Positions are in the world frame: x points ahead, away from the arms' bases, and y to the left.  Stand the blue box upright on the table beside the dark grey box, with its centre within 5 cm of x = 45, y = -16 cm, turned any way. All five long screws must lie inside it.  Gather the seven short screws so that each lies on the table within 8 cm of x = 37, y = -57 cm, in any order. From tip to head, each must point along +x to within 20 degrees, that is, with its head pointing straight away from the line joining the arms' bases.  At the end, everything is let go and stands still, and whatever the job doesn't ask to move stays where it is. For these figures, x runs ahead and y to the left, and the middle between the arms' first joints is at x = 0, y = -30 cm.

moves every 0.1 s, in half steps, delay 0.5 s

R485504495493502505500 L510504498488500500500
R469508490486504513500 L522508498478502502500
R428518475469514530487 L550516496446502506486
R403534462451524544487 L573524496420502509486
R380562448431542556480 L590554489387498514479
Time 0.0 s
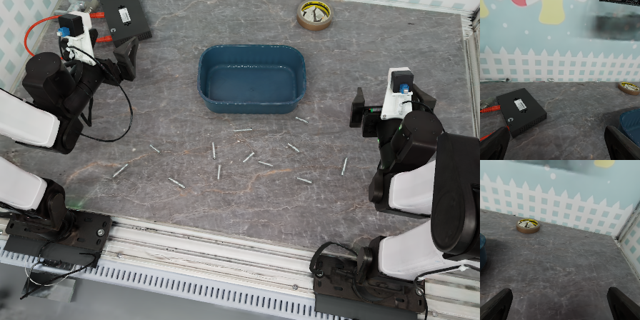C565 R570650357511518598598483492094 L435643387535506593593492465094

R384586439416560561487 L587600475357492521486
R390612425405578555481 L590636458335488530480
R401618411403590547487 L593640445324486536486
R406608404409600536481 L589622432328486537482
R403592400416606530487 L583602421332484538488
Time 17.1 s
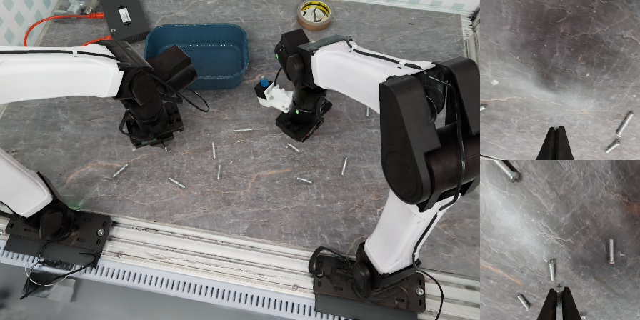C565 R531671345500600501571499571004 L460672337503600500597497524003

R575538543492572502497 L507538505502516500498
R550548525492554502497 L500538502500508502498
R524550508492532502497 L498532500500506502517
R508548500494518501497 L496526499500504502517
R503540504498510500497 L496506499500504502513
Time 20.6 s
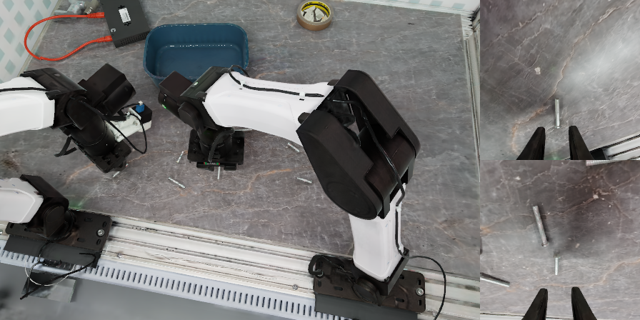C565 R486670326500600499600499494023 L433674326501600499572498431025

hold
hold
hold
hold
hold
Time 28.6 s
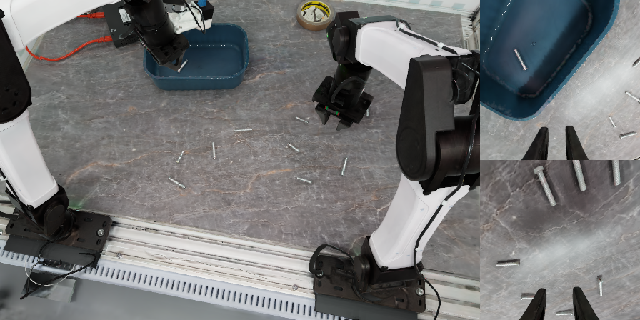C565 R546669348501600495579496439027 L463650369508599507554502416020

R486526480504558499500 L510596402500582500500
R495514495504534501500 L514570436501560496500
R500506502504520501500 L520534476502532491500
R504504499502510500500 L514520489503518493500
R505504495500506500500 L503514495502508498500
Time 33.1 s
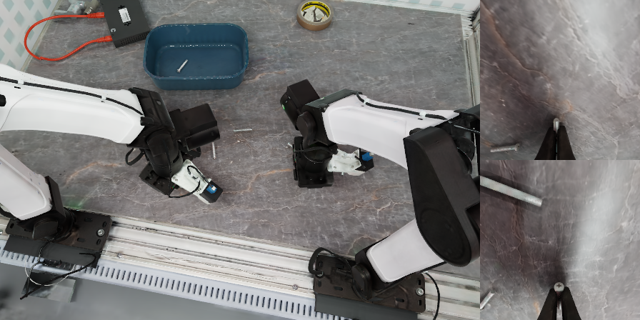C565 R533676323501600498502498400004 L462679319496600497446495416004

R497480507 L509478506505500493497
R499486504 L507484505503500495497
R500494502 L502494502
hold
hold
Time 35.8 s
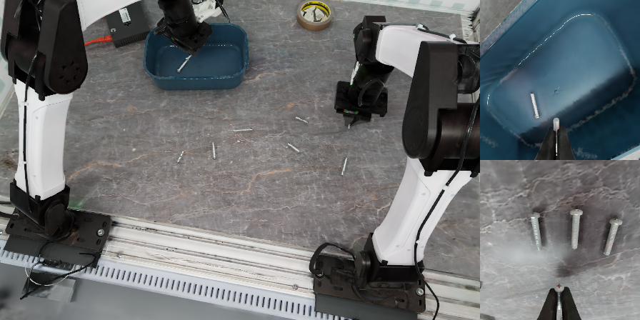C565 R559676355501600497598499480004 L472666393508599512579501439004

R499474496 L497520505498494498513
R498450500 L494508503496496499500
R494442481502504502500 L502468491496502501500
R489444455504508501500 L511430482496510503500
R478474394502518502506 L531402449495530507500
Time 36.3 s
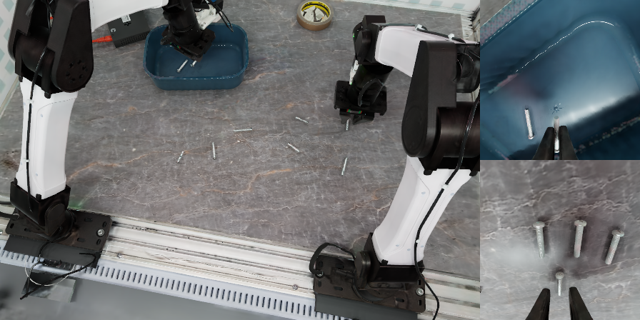C565 R559677357501600499598499483018 L473672395510599514583500444013

R470508345498528502506 L547390414494550511500
R466530356496528503505 L560418377491568516500
R471532404503526504500 L561446360491578518500
R484522468509520502500 L556510359490582520505
R489516496509514502500 L554558365490584520505
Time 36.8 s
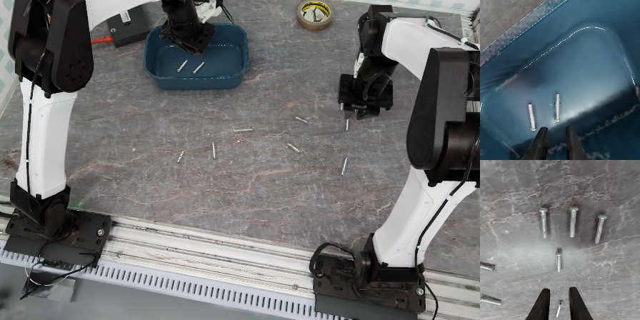C565 R559668353501600500598499481019 L474666395510599513582499443019

R490508510509508502500 L550600376489580518500
R492506510507506503500 L555618394492574512500
R493506505505504503500 L548598432497556505500
R493506503505504503500 L541584460498542500500
R492506502 L522564490498524500500
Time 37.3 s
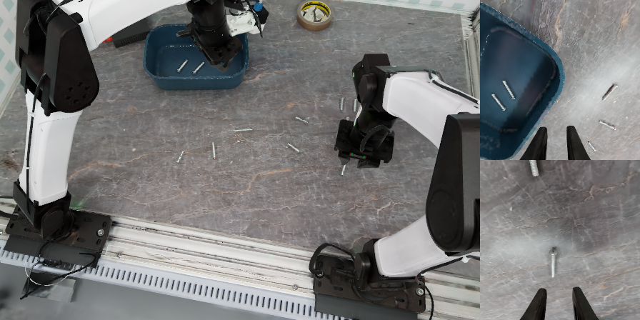C565 R555671328501600495595497470025 L489654371507600505549501413023

R494504501 L508548500498512502500
R494502503 L500538502498506502500
R496500501 L498534500
L496534499
L496534499
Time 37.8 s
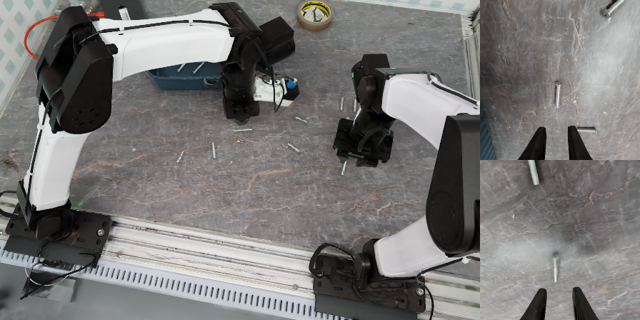C565 R555672329501600498595498467025 L498669351500600499508499400024

L496530499
L496522499
L498508500
hold
hold
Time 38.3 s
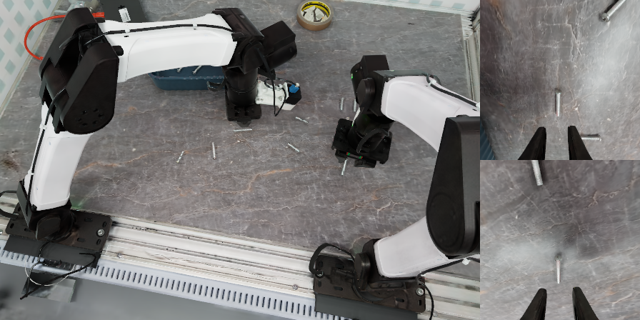C565 R554672330500600499594500467025 L499670351501600499506499400024

hold
R500516502 L500514502
R501534504 L503530504
R501544504 L501544504
R499550506 L500550502
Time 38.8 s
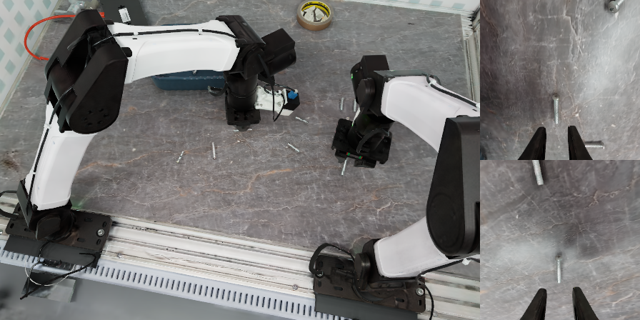C565 R554672330500600499594500467025 L498674351499600498505498400024

R500538508 L500538502
R500528510 L503522504
R500516510 L503510506
R501512506 L501504504
R500510502498500500489 L498504502498498500490
R500510500496500501489 L496504501498498500490
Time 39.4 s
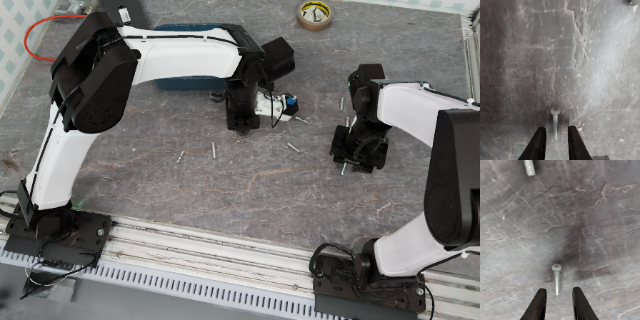C565 R554677329500600498594499467025 L498680351498600498505498400024

R500510500496500501494 L496504501498498500494
R500510500 L498504498
R500508502 L498504498
R500504502 L498504498
R501500504500500500485 L498502498498500500486
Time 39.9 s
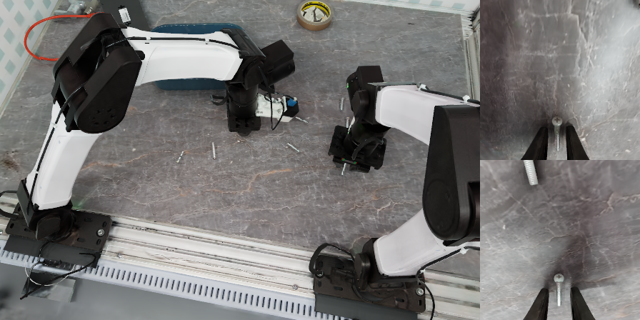C565 R554679330500600500594500467018 L499681351500600499505499400017

R501500504500500500485 L498502498498500500486
R502492502 L497494496
R502486502 L497486496
R502462502 L497464496
R503438506 L497440496
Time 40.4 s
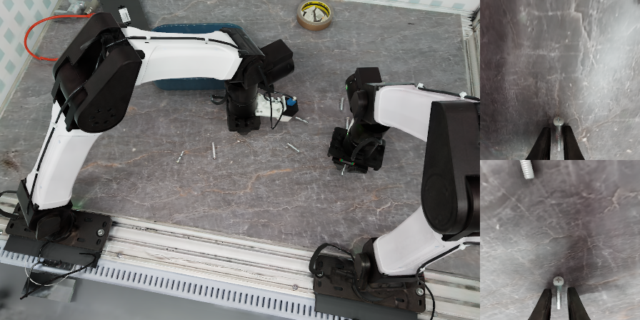C565 R554680330499600498594500467010 L499681352500600498506498400009

R503442504 L500440498
R504456499 L507446503
R504478491 L504458501
R504486491 L504462501
R504486497 L507464503503500495497
R502486500 L509464504505500495497
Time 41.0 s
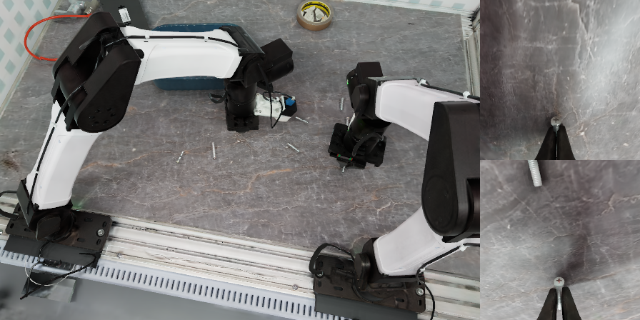C565 R554676331499600499594500467004 L498680351498600497506497400004

R502486502 L509466506505500493497
R503488504 L509470504505500495497
R503492504 L507476503
R503498504 L504488501
R500500502
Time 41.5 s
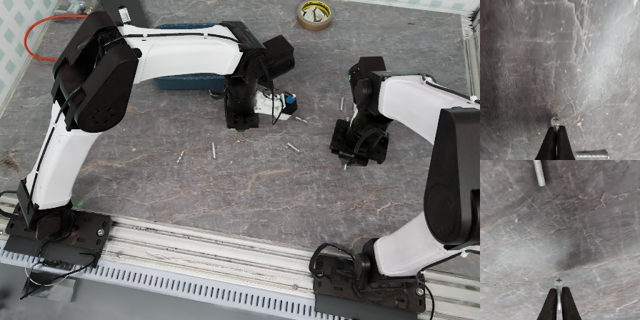C565 R554674330499600498594500467004 L497678351497600496506496400004

L500504498
L498504500
L498504500
L498504500
L498504500
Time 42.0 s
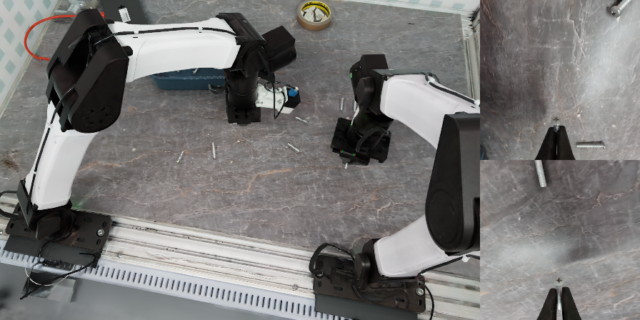C565 R554672330499600499594500467004 L499674351500600497506498400004

L498504500
L498504500
L498504500
L498504500
L498488500
L500472498
L497438515500500498497
L496404533503500495497
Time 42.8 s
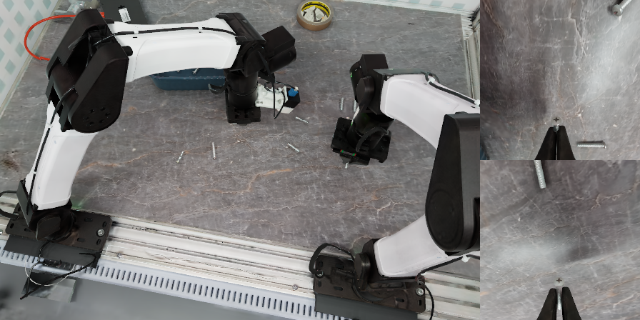C565 R554672330500600499594500467004 L498674352499600498506498400004

L486406574507502493497
L468426610509504492497
L454462641509506494497
L451492658509510496497
L460538652508514498497
L464570641506516501497
L476602600504516501497
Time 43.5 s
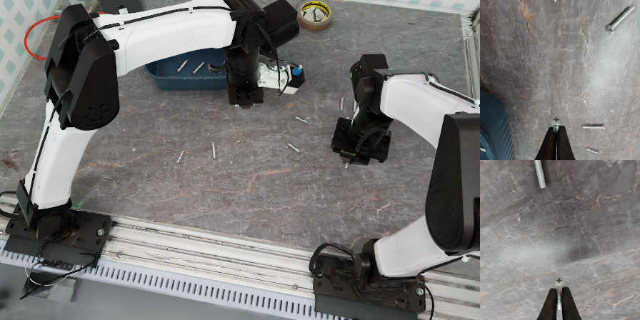C565 R554672330500600499594500467004 L499661359503600501507501400004

L492616575506516499497
L504604542504514497497
L511592526504510497497
R490486510502496500497 L516570517501508496497
R477474521502492502497 L515554513501506496497
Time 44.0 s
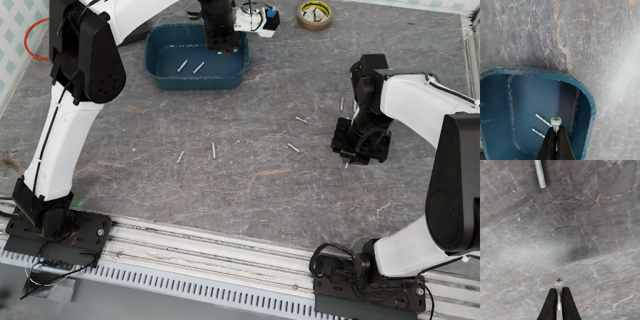C565 R554672330500600499594500467004 L490659389508599509508509401004

R447436551507482503497 L512540510502506498517
R421410568509472504497 L507536505498504498517
R396392583509466506497 L489520498496496499515
R386392585510462508497 L473506495496486499500
R383422581507460507497 L428464487495462495506
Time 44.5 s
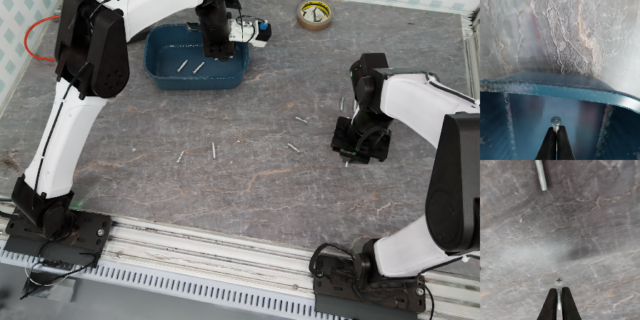C565 R554671332500600500595500468004 L488672395509599511504510401004

R383450579505458505497 L394410488500438490505
R383484581507458503497 L364366490507416484509
R382502588509456502497 L349356490511402482507
R381520592513456502497 L337402480505396483510
R378530599516456501497 L334452473499394484507
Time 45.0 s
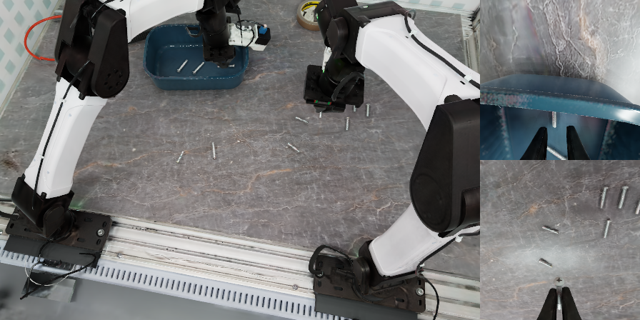C565 R535650352495599514599506488004 L486675394507599509507508401022

R377562603520454500497 L333494469497394484509
R374588610524454499497 L338506472499396482506
R382610608524456499497 L354508481504402481508
R387618609526460499497 L366508491510408480506
R413590586524468499497 L406520500511430482505
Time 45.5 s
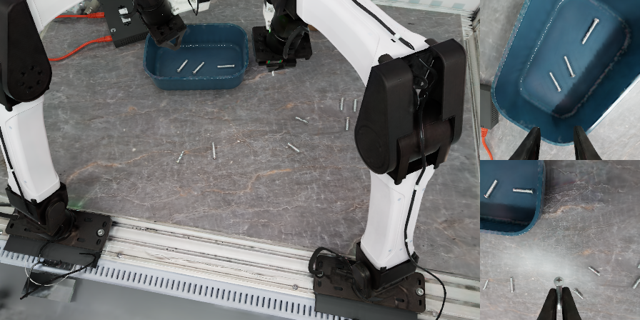C565 R511646372489597521598507516004 L457652390509598517558509419036

R435558565522476500497 L440530505509450484500
R460524538516484501497 L478522512508472488500
R475506529513490504497 L497512517508486490500
R485502517509494502517 L503500518509494492500
R488506510507496503517 L505498515507496495500
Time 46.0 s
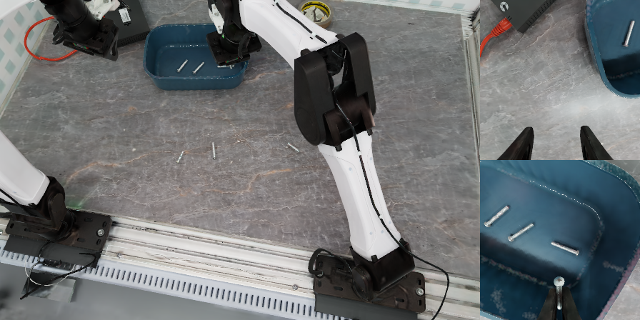C565 R489667391484595527591503542004 L423653381504598518596502471048

R489494508509498504513 L502500510505498495500
R489482508514498508500 L502500510505498495500
R489442494526488507500 L502500508
R481386487541478511500 L501500504
R463334468547448499500
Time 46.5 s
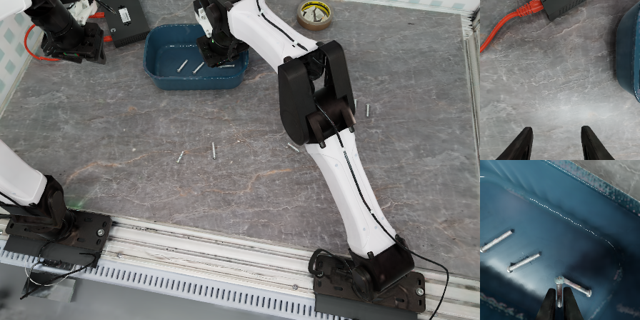C565 R484672396482593532587500549013 L418656381504598520599498487049

R446312453546422485500
R441352424536398467500
R449410392524384446500
R460462375515376438500
R469484370512370435500
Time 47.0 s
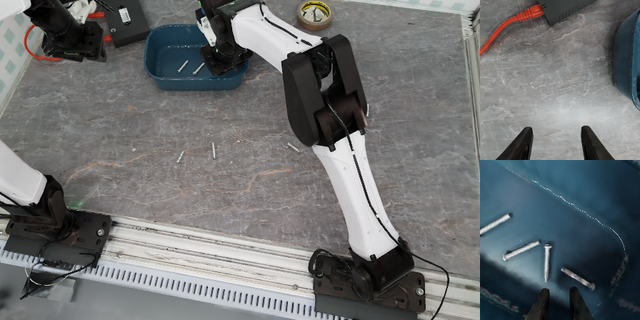C565 R486671392481592534584497554019 L418656382506597522599497488049

R472500367511366439505
R476510364509364443505
R476546362504360448500
R474578366501358451500
R478602374486362450500
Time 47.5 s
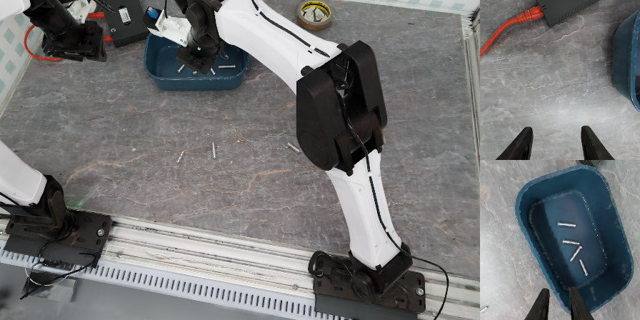C565 R474649375476590537532472590019 L418656382506597523599496488049

R477610382474368448500
R483598410469396457500
R496584425469422463500
R514546444475454476500
R513516463483474487500
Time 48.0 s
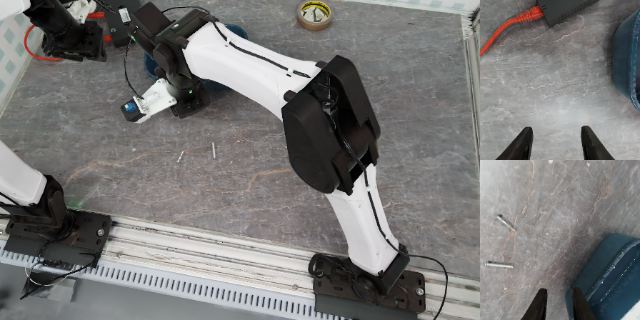C565 R469658348485597519437476574024 L418656382506597523599496488049

R511504473489486494500
R508504476489492496500
R506506477489494496500
R506506477489496496500
R504506481491496498500
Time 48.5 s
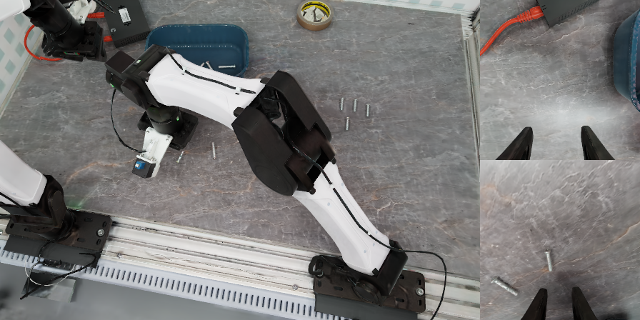C565 R465671339499600504408498540024 L418656382506597523599496488049

R501506485495498497500
R500506492
R501506496
R502506500
R500504502
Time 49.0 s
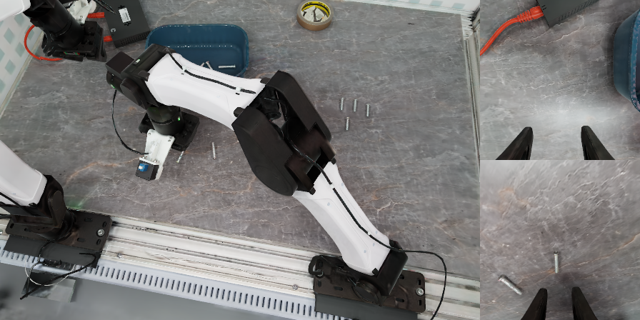C565 R466671337501600501407500536024 L418656382506597523599496488049

hold
hold
hold
hold
hold
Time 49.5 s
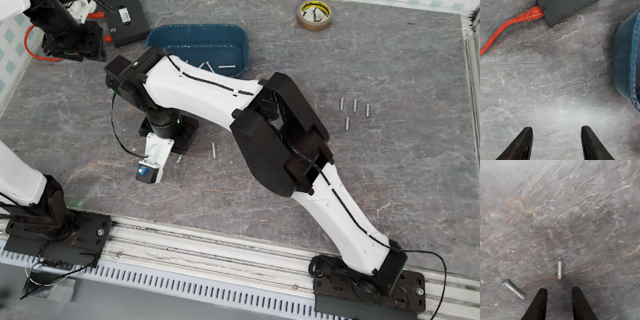C565 R466672335502600499406502535024 L418656382506597523599496488049

R500516500500502500500
R502532498500506500500
R502546498
R503554495
R500544498
R496530501
R494516501
R498512498
R500510498500502502490
R501510496500502500490
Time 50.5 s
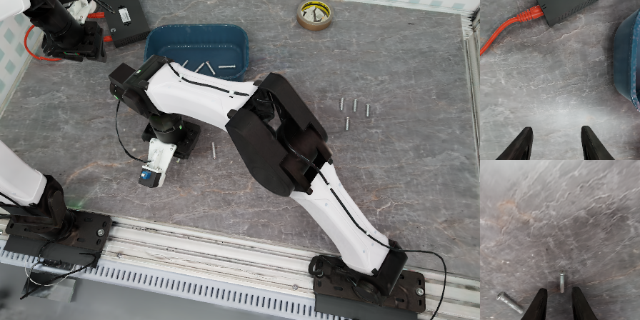C565 R467677335503600499407503536024 L418656382506597523599496488049

R501510496500502500494
R501506496
R500504498
hold
R500502498500500500486
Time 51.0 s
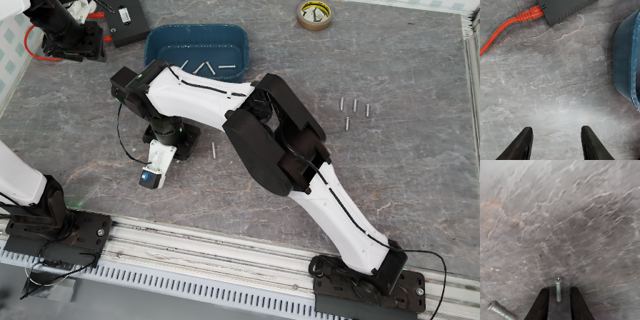C565 R466679335502600500407502537017 L418656382506597523599496488049

R500502498500500500486
R507494495
R509486494
R509462494
R507438495
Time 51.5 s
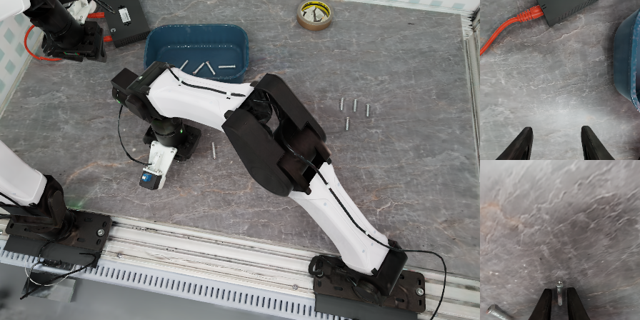C565 R466680335501600500407501538009 L418656382506597523599496488049

R507440497
R498444502
R499458504
R499462504
R495462507503500506498
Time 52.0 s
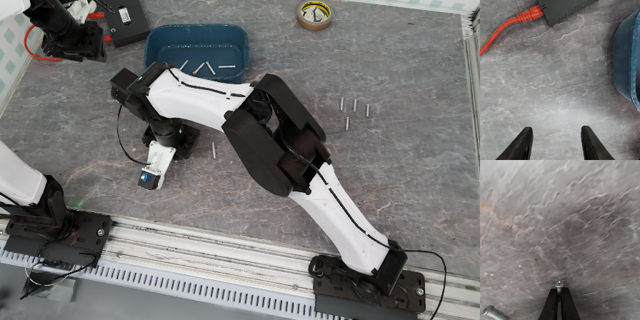C565 R466679335502600499407502538003 L418656382506597523599496488049

R493462507505500505498
R493462507505500505498
R493466507505500505498
R495478505
R498492502
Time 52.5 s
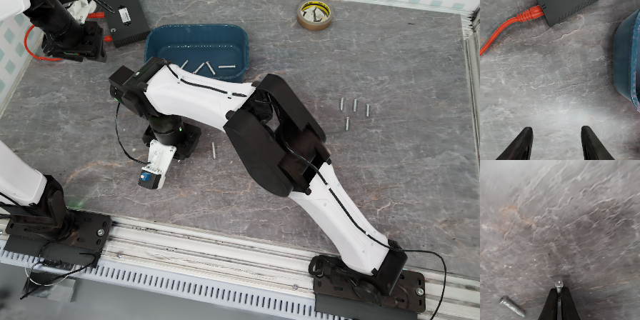C565 R467677334504600498407505538003 L418656382506597523599496488049

hold
R502506502
R502506502
R502506502
R500506500
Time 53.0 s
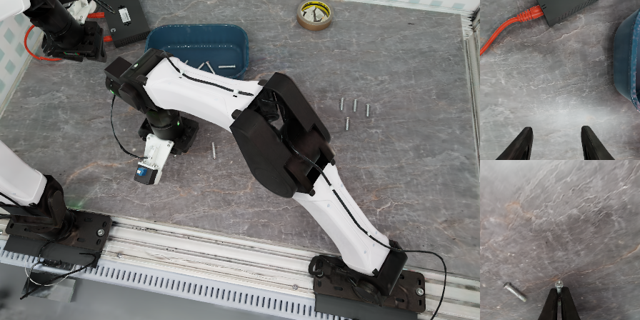C565 R466672335501600500407502538003 L418656382506597523599496488049

R500506500
R500506500
R500506500
R500506500
R500506500
R513506504498512500498
R523504506498522500498
R560506515498554500498
R586496524500582502498
R609482538505612505498 L515504491
R613476548510628508498 L529506482496498501500
R615482547510638508498 L569514456492494500496
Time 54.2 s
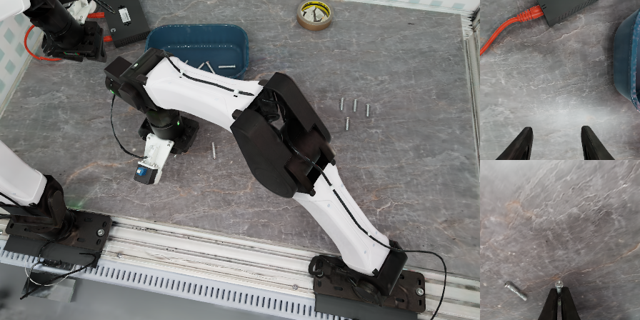C565 R467673334503600499408503540003 L418656382506597523599496488049

R615490545509640506498 L604518437490490500500
R616494543507642507498 L630530414486482501492
R618494542507642505498 L639538406486474501494
R618492542507642505498 L638546402484468501492
R618492542509642504498 L638552400482464503495
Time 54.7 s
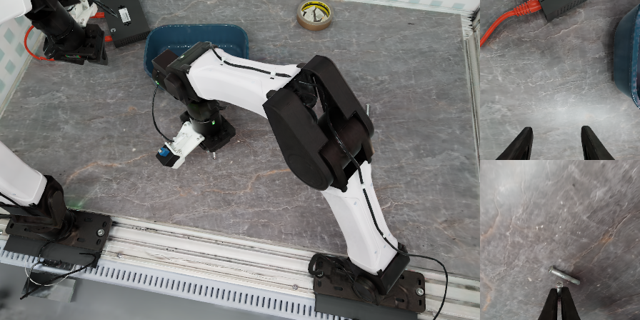C565 R487673338505600497443506582003 L420657380506598521599496488049

R620494540509642504498 L636556403482462503493
R619496538507642503498 L638562402481462506495
R619494538507640503498 L634548415485462505493
R621494538507640503498 L635534427486464503495
R614502533507634503498 L604522446490468502500
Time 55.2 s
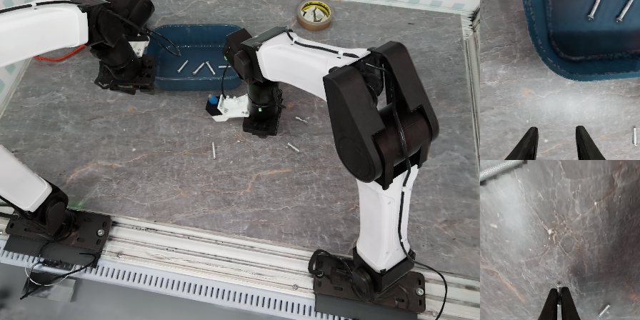C565 R512672345504600496528503596003 L450662362507599513599494490038

R608510532507626503498 L569518456488474502500
R576522526507598503498 L528514474491480506500
R553534520505572503498 L509512484493486505500
R523542512502542502498 L502510489493492507500
R505550505500522502498 L500510490495496505500
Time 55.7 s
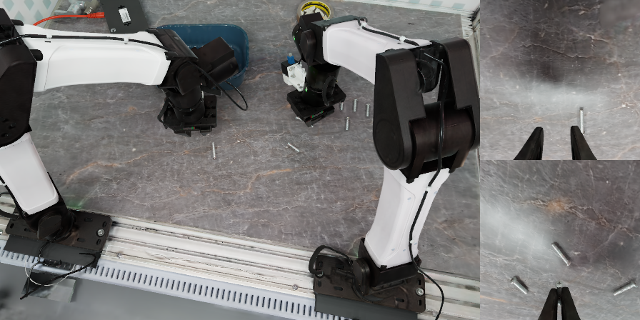C565 R538672354502600496592499538003 L478672343503600503600497503029

R500544502500512502498 L500510492495498505500
R501534504502508502498 L502510491495498505500
R501524506502506502517 L501510494495498505500
R501518506502504502517 L501506496
R494502503500514502514 L499500496
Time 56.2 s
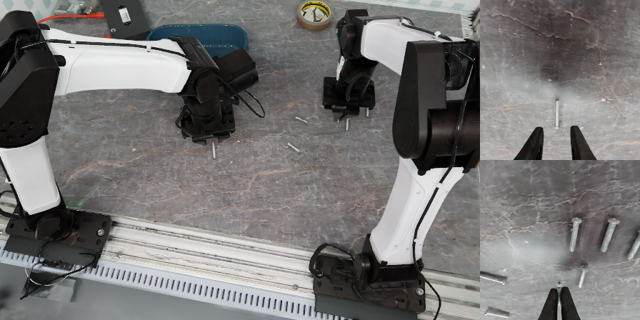C565 R553675358502600498599498487003 L484673339504600501599496512029

R490486502500526502500
R476470505500558502500
R461454510502586502500
R447460512504616501506
R443472511504634501506
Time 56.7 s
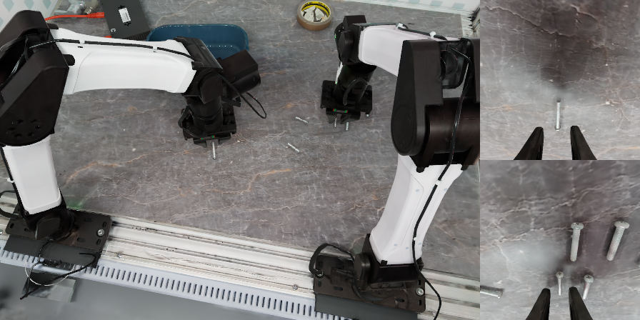C565 R552678358501600498599499483018 L484674339501600499599499514029

R444484507502648502507
R447488508502654502500
R449494510502650500505
R453500509500644500500
R465506507498616500500
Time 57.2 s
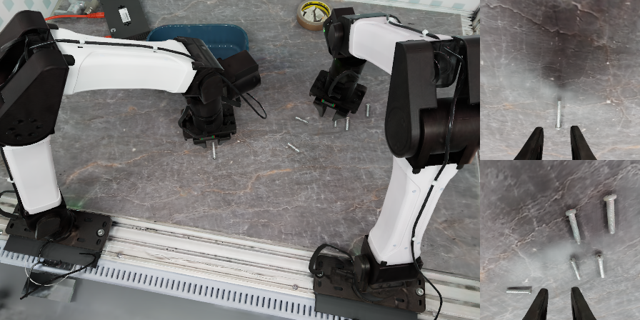C565 R547674359501600498584498445023 L484674339501600499599499514029

R478510502498590500500
R490510502498558498500
R496508501498534498500
R500508502498518498500
R500508502498510498500
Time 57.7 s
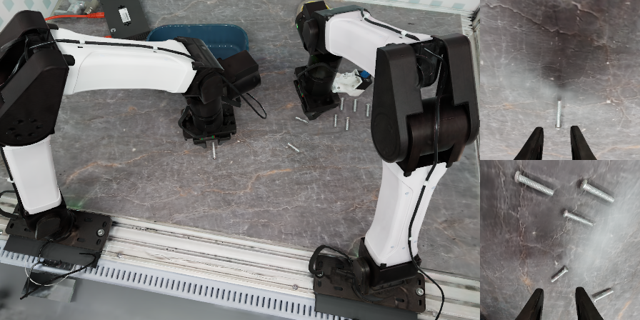C565 R537671361500600500515500401031 L484674339501600499599499514029

R500508502498506498500
R502508500
R502508500
R502506500
hold
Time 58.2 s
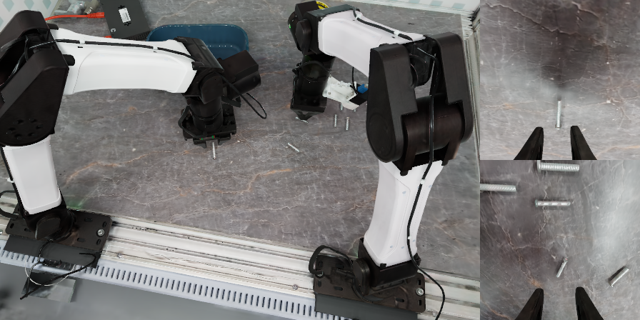C565 R535671361500600500485500401031 L484674339501600499599499514029

hold
hold
hold
R502516498 L502516500500504500500
R503532495 L504532497500506500500
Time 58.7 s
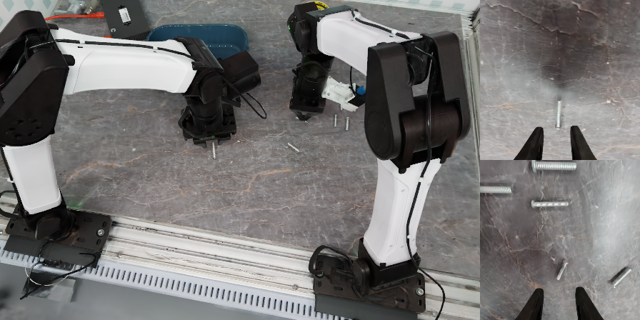C565 R535672361500600499482499402031 L484674339501600499599499514029

R503544495 L504544497500506500500
R503554493 L499556494500506502500
R504544497 L493552495
R502532502 L493540497
R501518504 L496526501
R500512502 L494520499
R502512498500498500489 L491520498499502504486
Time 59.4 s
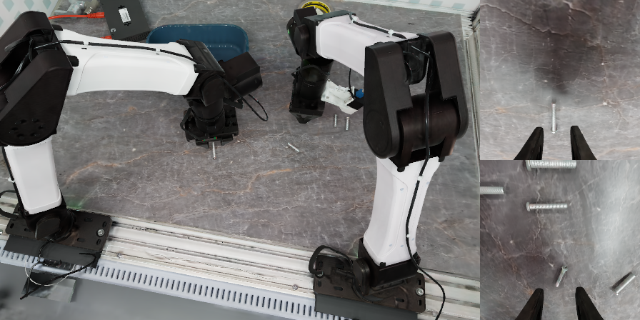C565 R535675360501600498482498402031 L485676339502600499599498513029

R503512495500498500489 L489520496499502504486
R503512495500498500494 L489520496499502504492
R503510495 L489516496
R503508495 L494510499
R502504500 L498504500
